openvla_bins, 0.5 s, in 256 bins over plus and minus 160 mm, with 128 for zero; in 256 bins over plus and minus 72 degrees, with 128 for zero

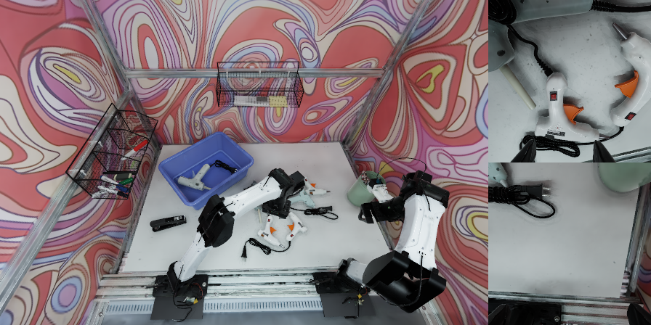R 474 196 729, -2 47 89, 100 -7 6, 93. L 126 216 830, 2 65 76, 94 24 -23, 47. Camera 886, 0 -63 -77

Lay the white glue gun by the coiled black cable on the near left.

128 128 128 128 128 128 255 127 128 128 128 128 128 127
